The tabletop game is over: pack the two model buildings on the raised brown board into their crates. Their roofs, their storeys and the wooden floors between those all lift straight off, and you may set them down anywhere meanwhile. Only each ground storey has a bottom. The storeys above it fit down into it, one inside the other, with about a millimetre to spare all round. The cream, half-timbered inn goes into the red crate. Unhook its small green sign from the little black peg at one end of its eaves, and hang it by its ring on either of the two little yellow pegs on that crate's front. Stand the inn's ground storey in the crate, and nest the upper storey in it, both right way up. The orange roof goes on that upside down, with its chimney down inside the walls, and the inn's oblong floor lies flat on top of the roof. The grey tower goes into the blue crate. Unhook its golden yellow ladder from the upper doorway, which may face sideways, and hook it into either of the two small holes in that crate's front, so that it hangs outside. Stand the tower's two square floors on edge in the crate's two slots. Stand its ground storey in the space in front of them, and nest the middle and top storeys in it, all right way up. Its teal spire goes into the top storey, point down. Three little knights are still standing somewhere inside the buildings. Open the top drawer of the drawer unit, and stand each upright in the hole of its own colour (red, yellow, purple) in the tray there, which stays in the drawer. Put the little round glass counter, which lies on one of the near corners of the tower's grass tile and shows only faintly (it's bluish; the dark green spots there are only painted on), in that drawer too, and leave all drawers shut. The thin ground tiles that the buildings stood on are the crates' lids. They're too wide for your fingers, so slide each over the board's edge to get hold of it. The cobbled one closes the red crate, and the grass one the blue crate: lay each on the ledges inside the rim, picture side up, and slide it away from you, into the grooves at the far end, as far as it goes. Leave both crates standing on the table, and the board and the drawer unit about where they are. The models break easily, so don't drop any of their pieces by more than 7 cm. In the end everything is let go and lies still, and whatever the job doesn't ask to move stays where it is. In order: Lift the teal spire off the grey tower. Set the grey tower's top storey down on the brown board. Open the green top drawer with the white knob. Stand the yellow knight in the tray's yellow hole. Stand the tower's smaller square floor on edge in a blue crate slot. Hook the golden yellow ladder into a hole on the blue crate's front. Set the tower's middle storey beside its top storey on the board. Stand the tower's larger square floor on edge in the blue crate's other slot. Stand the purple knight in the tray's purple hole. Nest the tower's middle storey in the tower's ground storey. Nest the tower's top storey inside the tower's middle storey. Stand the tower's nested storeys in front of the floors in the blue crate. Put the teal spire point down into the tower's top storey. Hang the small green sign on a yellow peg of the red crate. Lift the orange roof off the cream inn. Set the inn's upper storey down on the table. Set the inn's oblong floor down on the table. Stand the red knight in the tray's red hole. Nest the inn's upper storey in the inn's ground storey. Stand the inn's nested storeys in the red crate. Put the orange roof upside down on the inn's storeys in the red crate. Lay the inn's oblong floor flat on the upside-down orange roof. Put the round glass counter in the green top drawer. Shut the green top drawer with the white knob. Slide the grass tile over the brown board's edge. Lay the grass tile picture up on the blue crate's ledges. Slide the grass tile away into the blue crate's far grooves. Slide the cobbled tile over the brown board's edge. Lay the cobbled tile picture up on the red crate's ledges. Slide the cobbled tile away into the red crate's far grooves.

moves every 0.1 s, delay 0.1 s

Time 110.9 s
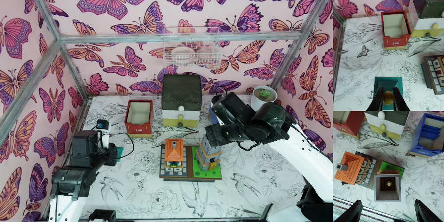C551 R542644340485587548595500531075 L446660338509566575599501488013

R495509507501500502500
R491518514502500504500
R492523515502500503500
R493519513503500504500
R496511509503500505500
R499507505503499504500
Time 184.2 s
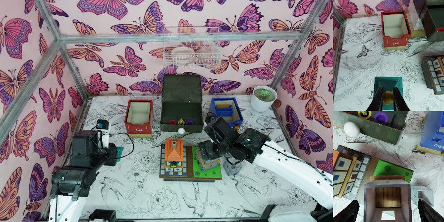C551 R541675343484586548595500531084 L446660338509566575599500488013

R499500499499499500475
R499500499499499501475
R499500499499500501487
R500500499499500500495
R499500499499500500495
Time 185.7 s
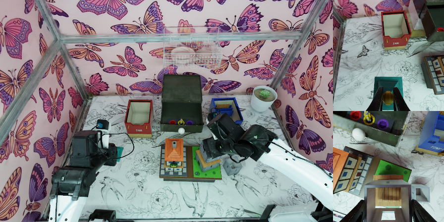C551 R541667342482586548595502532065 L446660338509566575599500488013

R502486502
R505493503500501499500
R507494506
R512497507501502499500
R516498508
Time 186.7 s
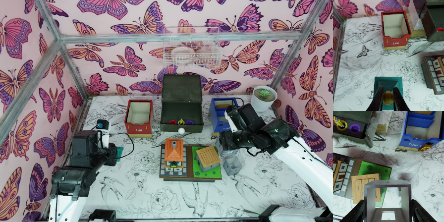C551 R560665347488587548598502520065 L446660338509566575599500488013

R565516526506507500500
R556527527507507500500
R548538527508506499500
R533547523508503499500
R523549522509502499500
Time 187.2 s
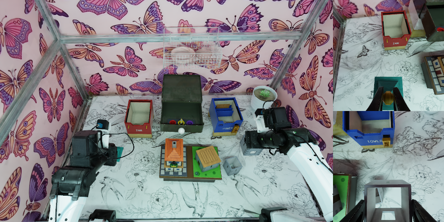C551 R588679353499587548600500501065 L446660338509566575599500488013

R515544520509501500500
R512540519509501500500
R509534519509501500500
R508534517507501499500
R504530513505500499500
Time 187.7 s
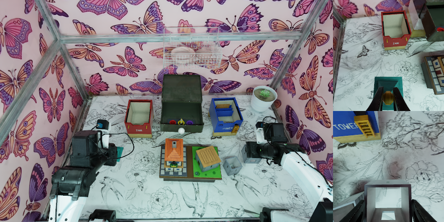C551 R595701353502587549600500496065 L446660338509566575599500488013

R502526511504500499500
R501520508503500500500
R501517505502500500500
R501510505
R500505505
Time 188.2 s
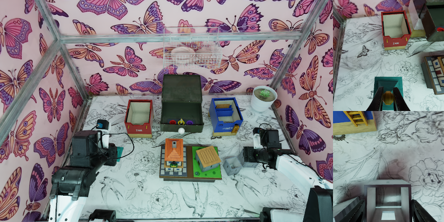C551 R596711354502588548600500496065 L446660338509566575599500488013

R500502505
R500502504
R500503503
R500503503
R500503502
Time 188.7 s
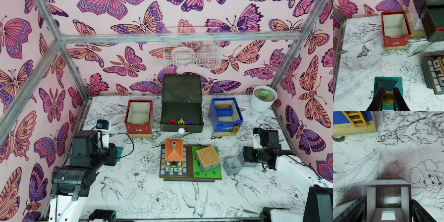C551 R596711354502587549600500496065 L446660338509566575599500488013

R500501502
hold
hold
hold
hold
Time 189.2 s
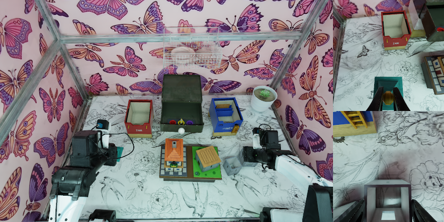C551 R596712355502587550600500496065 L446660338509566575599500488013

R500500499500500500516
R500500499500500500516
R500500499500500500511
hold
hold
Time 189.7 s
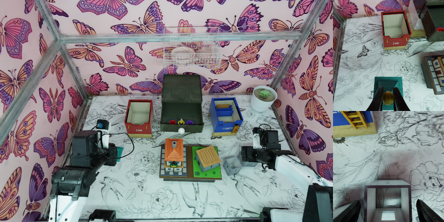C551 R596712355502586550600500496080 L446660338509566575599500488013

hold
R500490492497500500500
R499480485494500500500
R497464487497500500500
R495452493502499500500
R487453492508499501500
R480459488511499502500
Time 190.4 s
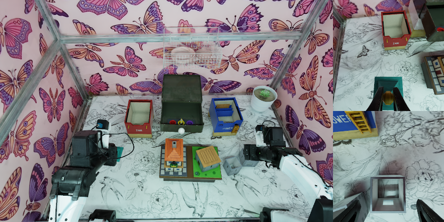C551 R596702353502586551600500496080 L446660338509566575599500488013

R471462481515498502500
R468463478518499502500
R463463473522499502513
R461461473525500503513
R462466475526500504507
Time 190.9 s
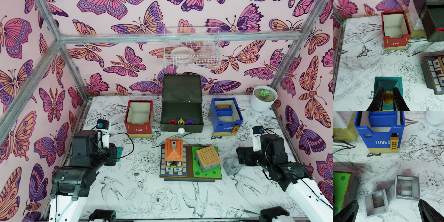C551 R580685345492570571600503508089 L446660338509566575599500488013

R466471479526502505500
R469476483526504506500
R469477485527504508500
R469477484527504510500
R468476483527503512500
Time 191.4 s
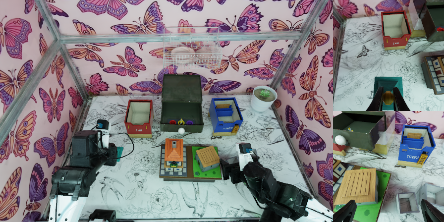C551 R559679333476545586596501526092 L446660338509566575599500488013

R470479486523502513500
R473483491518501513500
R481492501513502511500
R484498508510501509500
R492506511507502505500
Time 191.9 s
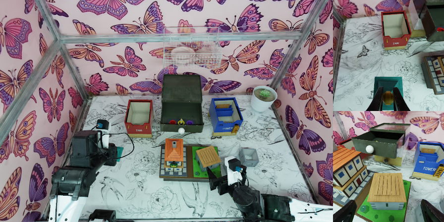C551 R546680328467525591594501534092 L446660338509566575599500488013

R497510512504503502500
R499502509502502503500
R498495504502501504500
R497491501502500504500
R498492501502500504500
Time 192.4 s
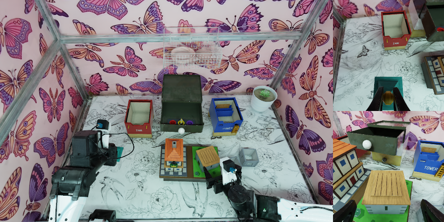C551 R545686331469523592595498532092 L446660338509566575599500488013

R499494500501500503500
R499495500
R500496500
R500497500
R500497500
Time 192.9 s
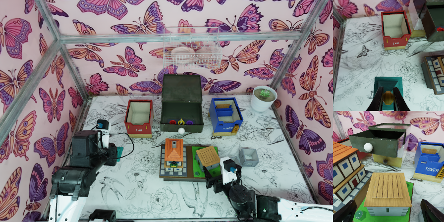C551 R545684331468522592594500533092 L446660338509566575599500488013

R500498500
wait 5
R496500504502501503500
R492501506503500506500
R492508508503500505500
R495516509502500500500
R497515507501499499500
R498512506500499498500
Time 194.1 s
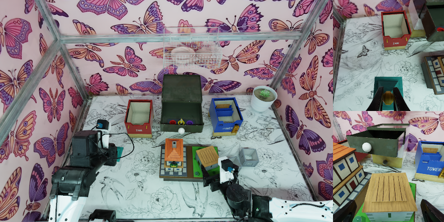C551 R544688333470520593595501531092 L446660338509566575599500488013

R499507503
R499506501
R499505499
R499506499
R500507499499498498500
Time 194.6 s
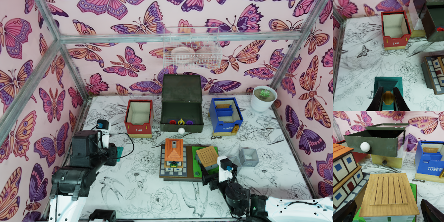C551 R543689334470519594595502530092 L446660338509566575599500488013

R500506499
R500504500
R499502500
hold
hold
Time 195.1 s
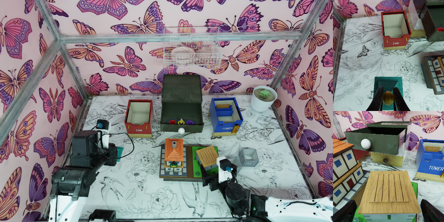C551 R543690334469520593595501532092 L446660338509566575599500488013

hold
hold
R501500500500500500495
R501500500500500500495
R501500500500500500495
R500499500500500500495
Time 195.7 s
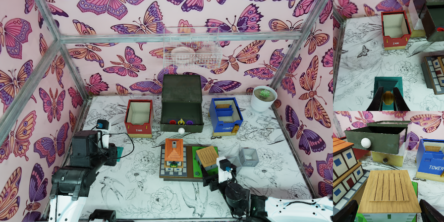C551 R543691334469520593595500532088 L446660338509566575599500488013

R500499500500500500495
R500499500500500500495
R500499500500500500495
R500499500500500500495
R500500500500500500495
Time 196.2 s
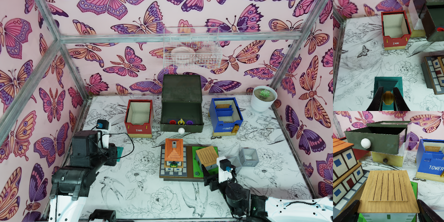C551 R543690334469520593595501532080 L446660338509566575599500488013

R500500500500500500495
R500500500500500500495
R500500500500500500509
hold
R501499499
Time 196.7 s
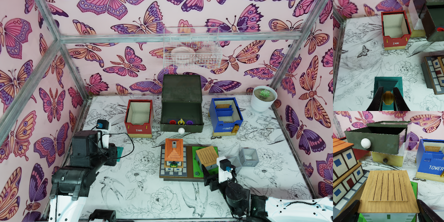C551 R543690334469520593595501532079 L446660338509566575599500488013

R502498499
R502494498498499498500
R502492498496498496500
R504492503491498496500
R505495509486498496500
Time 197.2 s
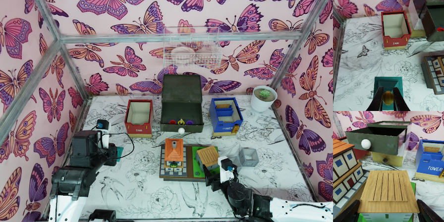C551 R544688334468522592594500533079 L446660338509566575599500488013

R512501516478499495500
R517506518472498493500
R527505525465500492500
R533505529459500492500
R538504533456503492500
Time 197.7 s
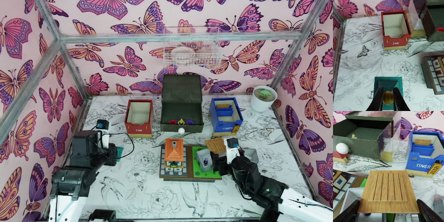C551 R555682346477545586597503524079 L446660338509566575599500488013

R539507532454503491500
R534509525458502492500
R531506519462502493500
R523503518470502495500
R518504521474503496500
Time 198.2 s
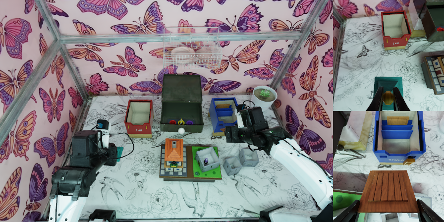C551 R572679365494582558600502508079 L446660338509566575599500488013

R510511521483501497500
R504516522490500498500
R501517514494499499500
R499513512497499500500
R499506509
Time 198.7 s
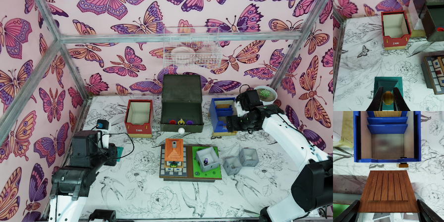C551 R576684374498591542600500505079 L446660338509566575599500488013

R498501508
R498499507
R498499506
R498500506
R498500505
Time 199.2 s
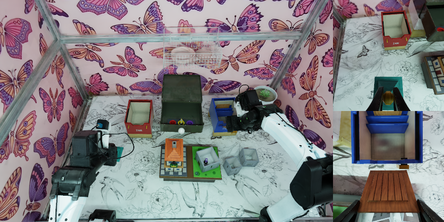C551 R576684375498591542600500505079 L446660338509566575599500488013

R499500504
R499499502
hold
hold
hold
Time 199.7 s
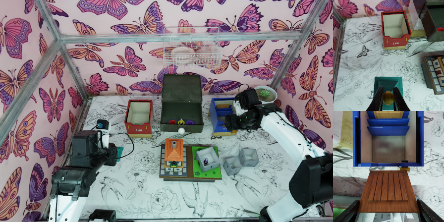C551 R576684376497591542600501506080 L446660338509566575599500488013

hold
R500500505
R500498510499501499500
R500496515
R501494514
R500493517
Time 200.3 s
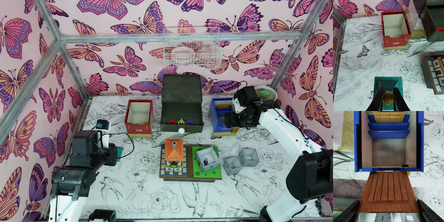C551 R575683379497591541600500505080 L446660338509566575599500488013

R500492521
R500494523
R500495523
R500498518
R500498515502500500500
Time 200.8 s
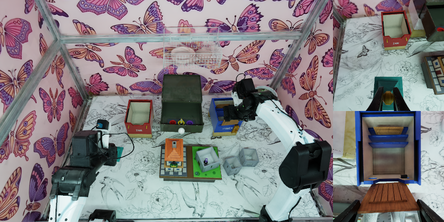C551 R575681387498591540600500504080 L446660338509566575599500488013

R501499510
R501499506
R501499504
R501499504
R500499504
R500499504
R500499504
R500499503
R500499503
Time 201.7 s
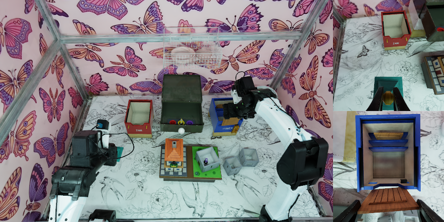C551 R575681389498591541600500505080 L446660338509566575599500488013

R500499502
hold
hold
hold
hold
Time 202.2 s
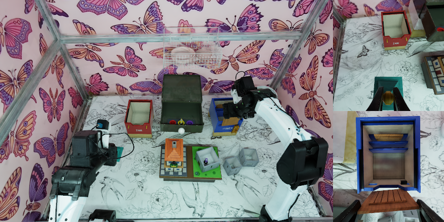C551 R575681390498591542600500505080 L446660338509566575599500488013

hold
R501495495501504500490
R501490490503509499490
R501484488502508499490
R502478487501506499490
R501473490500503499490
R501470493
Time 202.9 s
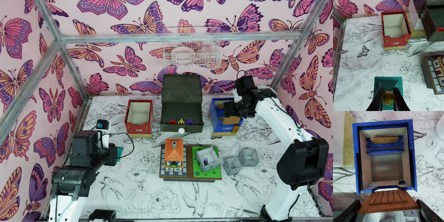C551 R576678390500590544600500499079 L446660338509566575599500488013

R500478500500502499490
R500492505497501499490
R500510512493501498490
R500518519492501498490
R499523522493501498490
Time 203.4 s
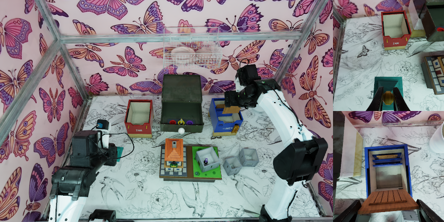C551 R575668398499586550600502499079 L446660338509566575599500488013

R500526523494501499490
R501528519494501499490
R502528518495501499490
R501525516496500499490
R500521516497500499490
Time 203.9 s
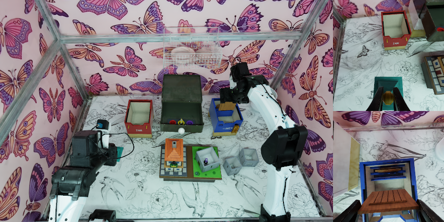C551 R574678410500588548600501498079 L446660338509566575599500488013

R500516515499500500490
R500513514501500500490
R500513507
R500512503500501500490
R500512498
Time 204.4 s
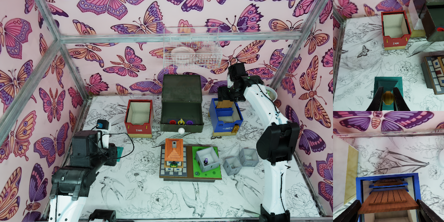C551 R574681418500586552600501498079 L446660338509566575599500488013

R501514494497501499490
R501511492496501499490
R501509492496501499490
R501506492496501499490
R501507491496501499490
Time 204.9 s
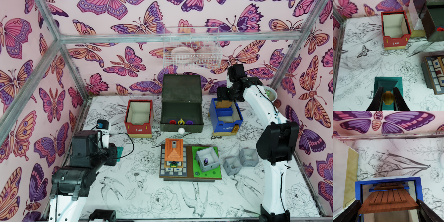C551 R573683419500585553600501498079 L446660338509566575599500488013

R502506491496501499490
R502506492496500499490
R501502494
R500499496
R500498497
R500498498
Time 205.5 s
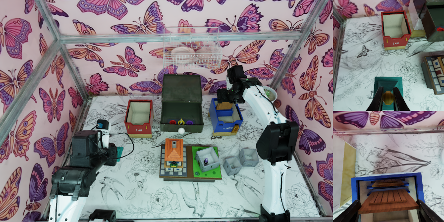C551 R574685417501587549600500498079 L446660338509566575599500488013

R500497499
R500497500
R500497500
R500497500
R499497500
R500497500
R500497500
R500497500
R500497500
R500497501
R500497501
R499497501
R500497501
R500500501
R500504501500500500490
R499507501499500500490
R499508502
R499510502
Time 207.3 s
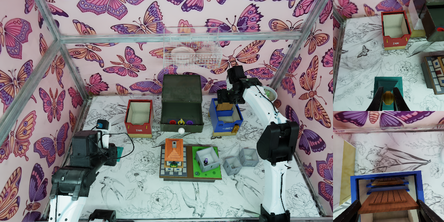C551 R574685416501587549600500498079 L446660338509566575599500488013

R499513503498500500490
R499516503497500500490
R500514503
R499517503497500500490
R499520503496500500490
R499523503495500500490
R499524503495500499490
R499527503495500499490
R499529503494500499490
R499532503493500499490
R499535503493500499490
R499535503493500499490
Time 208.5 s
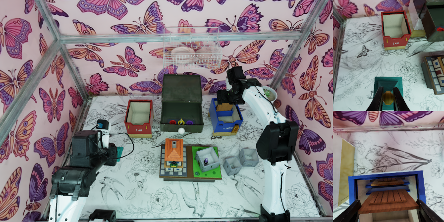C551 R574687417501588548600500498079 L446660338509566575599500488013

R500532502493500499490
R500529502494500499490
R499528501494500499490
R499528501494500499490
R500528501494500499490
R500528501494500499490
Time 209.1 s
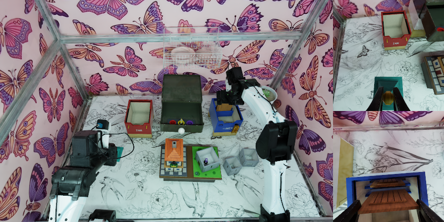C551 R574688417501588548600500498079 L446660338509566575599500488013

R500527500494500499490
R500519498495500499490
R500507497497500500490
R500499496
R500498496
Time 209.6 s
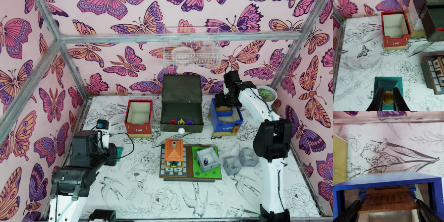C551 R574696418502590544600499498079 L446660338509566575599500488013

R500498497
R500497497
R500497498
R500498498
R500499498
R500500498
hold
